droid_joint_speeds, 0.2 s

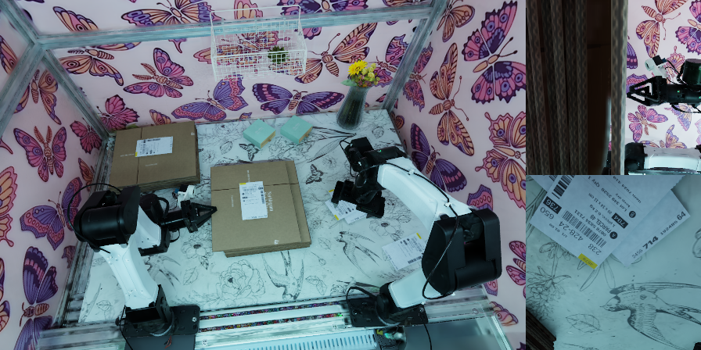R joints 12 91 68 -67 -2 35, 264 -244 111, -2 4 -100, -40 -92 -3, 94. L joints 7 118 24 71 82 -68, 296 171 77, 25 -97 -6, 4 -5 100, 6. Camera -82 12 876, 53 0 -85, -4 -100 -3

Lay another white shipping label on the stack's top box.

[-0.41, -0.31, -0.40, 0.09, 0.00, 0.08, 0.00, 0.00, -0.18, -0.01, -0.19, 0.00, 0.01, 1.00]
